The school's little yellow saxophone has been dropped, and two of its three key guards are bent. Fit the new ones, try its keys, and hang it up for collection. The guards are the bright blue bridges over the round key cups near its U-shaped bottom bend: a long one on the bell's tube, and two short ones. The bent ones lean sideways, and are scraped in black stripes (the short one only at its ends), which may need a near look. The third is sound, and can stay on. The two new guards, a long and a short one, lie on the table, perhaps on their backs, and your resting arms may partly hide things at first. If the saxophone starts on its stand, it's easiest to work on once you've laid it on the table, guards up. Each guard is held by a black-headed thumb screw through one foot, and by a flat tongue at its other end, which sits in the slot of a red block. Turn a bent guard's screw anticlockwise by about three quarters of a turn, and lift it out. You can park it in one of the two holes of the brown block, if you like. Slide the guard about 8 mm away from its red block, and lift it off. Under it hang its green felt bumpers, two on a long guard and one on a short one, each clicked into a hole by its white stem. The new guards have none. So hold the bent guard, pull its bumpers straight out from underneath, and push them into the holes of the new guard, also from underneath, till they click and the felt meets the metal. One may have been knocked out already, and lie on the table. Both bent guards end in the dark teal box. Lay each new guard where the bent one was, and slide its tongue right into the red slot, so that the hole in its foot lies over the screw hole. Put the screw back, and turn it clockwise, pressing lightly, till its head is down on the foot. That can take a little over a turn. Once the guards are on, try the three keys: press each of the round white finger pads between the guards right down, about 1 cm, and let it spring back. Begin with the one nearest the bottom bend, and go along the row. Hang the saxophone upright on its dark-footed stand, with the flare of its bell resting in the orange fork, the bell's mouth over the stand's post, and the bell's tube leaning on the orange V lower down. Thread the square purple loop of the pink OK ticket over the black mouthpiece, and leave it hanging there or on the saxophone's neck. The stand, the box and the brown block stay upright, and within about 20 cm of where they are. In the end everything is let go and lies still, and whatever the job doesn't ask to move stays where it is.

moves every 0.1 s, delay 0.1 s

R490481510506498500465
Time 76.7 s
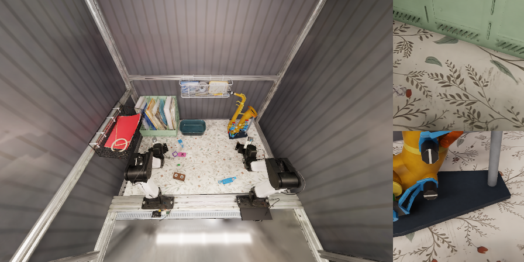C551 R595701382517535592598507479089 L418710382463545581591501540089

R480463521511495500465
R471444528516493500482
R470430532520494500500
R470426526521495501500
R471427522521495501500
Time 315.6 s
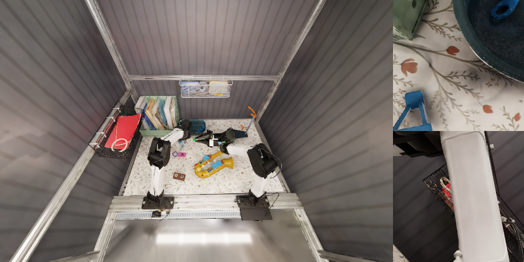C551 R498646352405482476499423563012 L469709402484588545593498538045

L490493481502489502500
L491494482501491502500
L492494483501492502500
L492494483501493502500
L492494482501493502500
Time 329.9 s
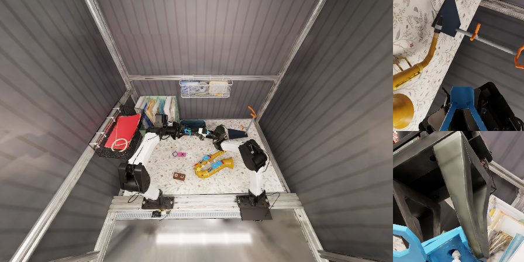C551 R489654377402481510519448584012 L483655378580546539528415544031

R492497499
R492497500
R493496500
R491495500
R490494499
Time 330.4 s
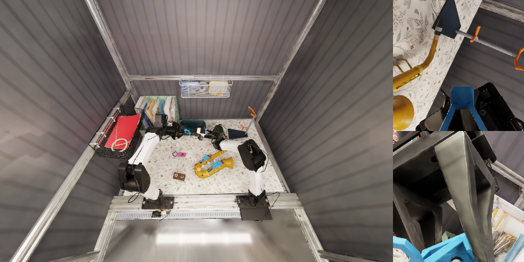C551 R486654377402482510518449584012 L482655379579546540527415545031

R491494498501500502490
R493494498 L502500499
R496495498 L503499499
R496494497 L503499498
R496494497 L503498498
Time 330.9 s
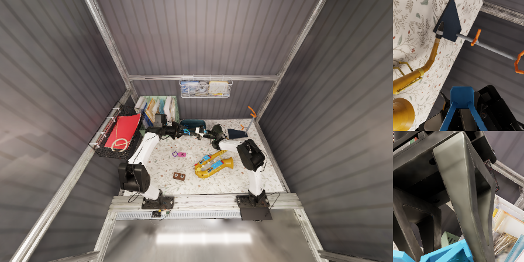C551 R484654378402482510518449584012 L481655379578547541527415545031

R496494497 L503498498
R497494497 L503498498
R497494496 L503499498
R497494496 L503499497
R497495496 L503499497
R498495496 L504499497
R498495496 L504499497
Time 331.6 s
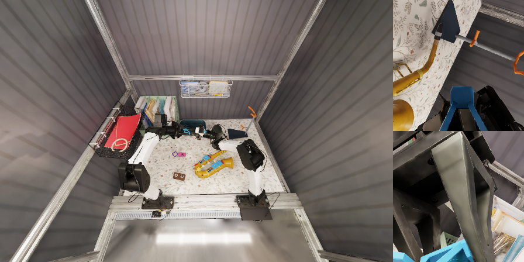C551 R484654378402481511519449584012 L481655380578546541527415544031

R498495496 L504499497
R501496497501499501514 L504499497
R503496498501499501511 L504499496
R503497498501499501509 L504499497
R505499499
R513502499
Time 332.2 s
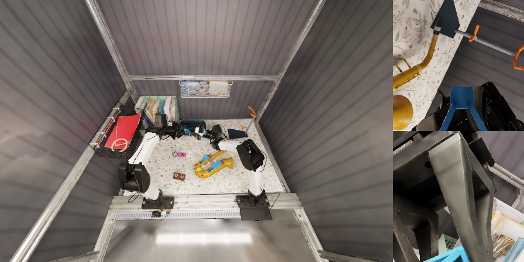C551 R484653378403480511520449584023 L482655379580546539527415544031

R521504498
R528507498
R530508497 L497500501
R530507498 L495499504
R528503498 L494497505502498501490
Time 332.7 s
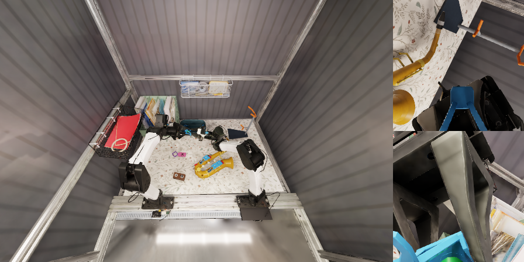C551 R488656378403479511520449584023 L484656377580546537528416546031

R524501496 L495497504502498501490
R522499495 L496497504
R522499494 L497497504
R522499495 L497498503
R522499495 L497498503
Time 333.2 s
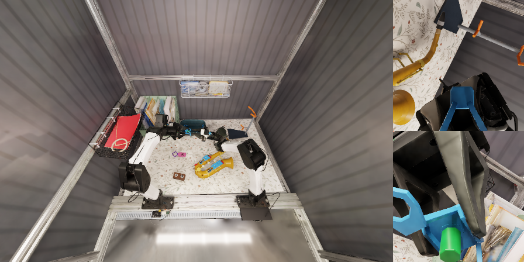C551 R492658378403479511520449584023 L484656377580547537528415546031

R519499496 L498498503
R516499496 L499498502
R514498496 L500498501
R513499496
R513499496
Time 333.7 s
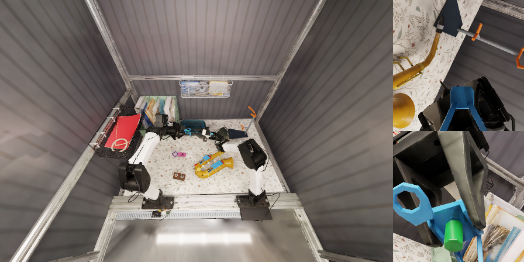C551 R494658377403479510520449584023 L483655378580547539528415545031

R511498498
R506499498
R502502499
R500505499
R499504500
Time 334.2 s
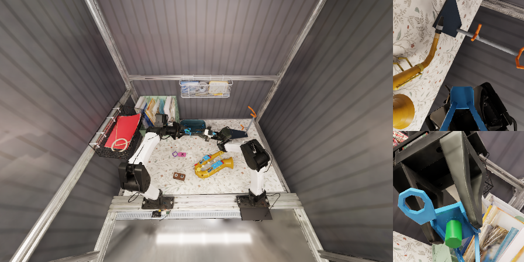C551 R498656376403479509519448583023 L483655378579547539528415545031

R499503501
R499502501
hold
hold
hold
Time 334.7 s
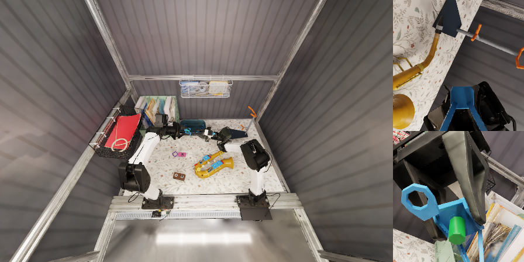C551 R498657376402480509518449584023 L483655378579547539528415545031

L505485483500501501490
L509470466500502503490
L514465455498503505490
L520465450496503507490
L520478453492502508490
L520503457486501512490
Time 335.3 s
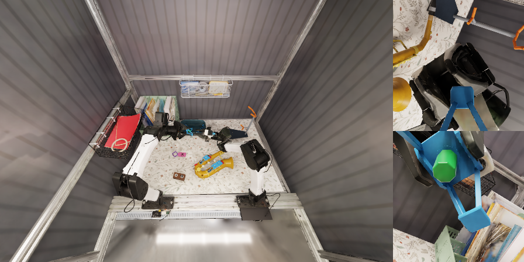C551 R497657376402480509518449584023 L488643367579548537533415541031

L520519460482500515490
L516523466483499515490
L514527468483498516490
L513532471483497519490
L511531476485497517490
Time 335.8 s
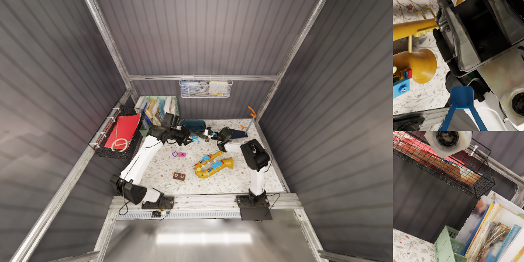C551 R498657376402480509518449584023 L497645353572564527547426549031

L510533475486498519490
L508535473487498521490
L506528476489498518490
L504529473491499521490
L501530470492498524490
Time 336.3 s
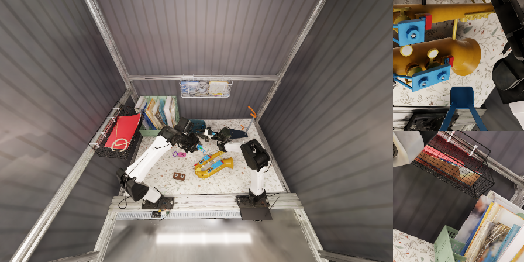C551 R498657377403480510519449584023 L504654344558580516562443554031

L499525476493498520490
L497526473494499522490
L493527473496499525490
L492529470499499528490
L492531468500501530490
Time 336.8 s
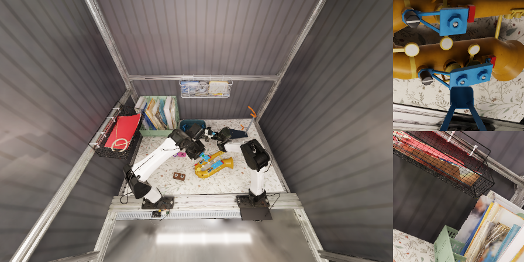C551 R498657377403480510519449584023 L508661333540591512575460553031

L486533477503498531490
L482535485506497532490
L479539495509495531490
L477544501511494531490
L476548505510493530490
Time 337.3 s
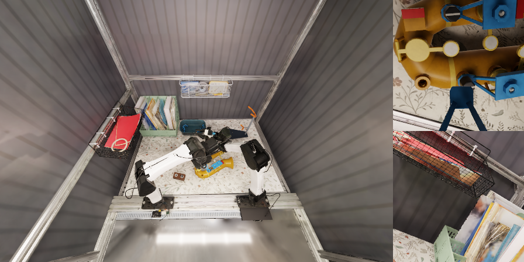C551 R498657377403480510519449584023 L509672325513598518585480548031

L478546507509493527490
L482538507509494523490
L483527505508496518490
L485522503506497513490
L485520501504498511490
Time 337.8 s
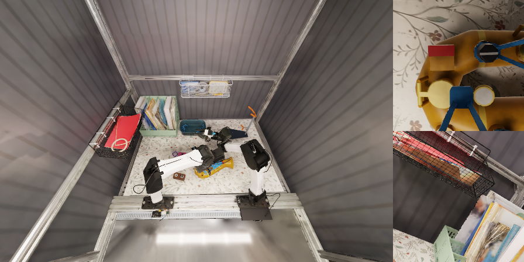C551 R498657377403480510519449584023 L507685327491596527586494551031

L485520500502498510490
L486519499501498510490
L486518498501499510490
L486518497501499510490
L485518497501499510490
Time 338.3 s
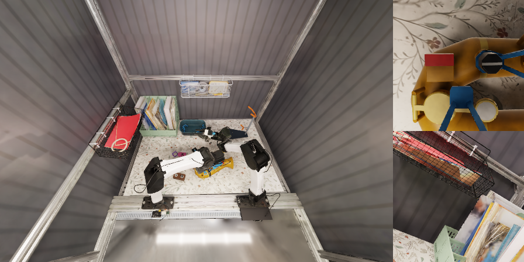C551 R498657377403480510519449584023 L507690328489595529585494552031

L485518497501499509490
L485515496500499509490
L486512496500499509490
L486508496500499509490
L486508496500499509490
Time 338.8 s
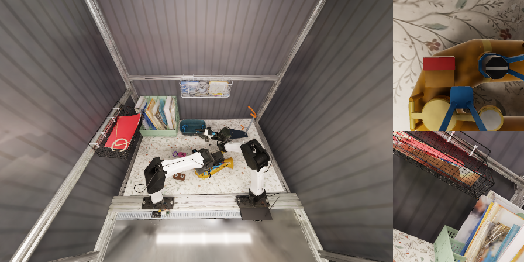C551 R498657377403480510519449584023 L507692328489595529585494552031

L485508496500499510490
L485508496500499510490
L485508495499499509490
L487505496499500507490
L491502497499500504490
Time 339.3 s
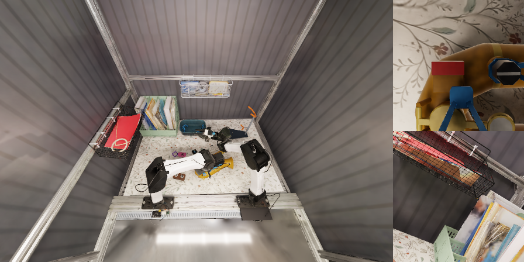C551 R498657377403480510519449584023 L505694328483594530585498553031

L495500499
L498499499
hold
hold
hold
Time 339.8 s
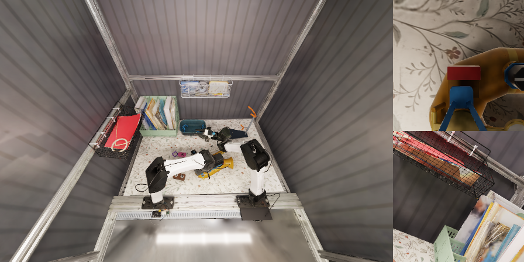C551 R498657377403480510519449584023 L503695327480594529585501553031

hold
L501502500500501500490
L502504500500503500490
L502506500
L503507501
L505505502501502498490
L506502502501502497490
L506500503501502497490
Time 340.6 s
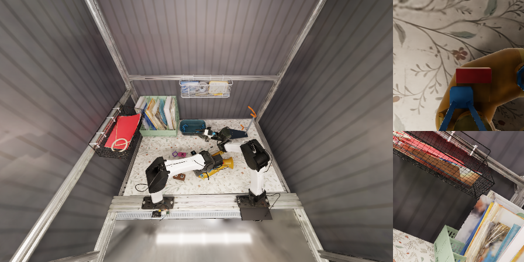C551 R498657377402480510519449584023 L502697327479593529585503552031

L506500502501502497490
L506500502501501497490
L506500502501501497490
L506500502501501497490
L506500501
L505500501
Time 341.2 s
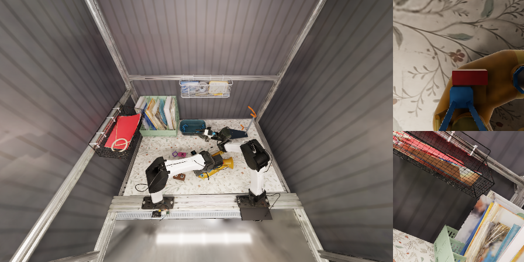C551 R498657377403480510519449584023 L502697327479593530586503551031

L504500500
L503500499
L502500498
L501500498
L501500498
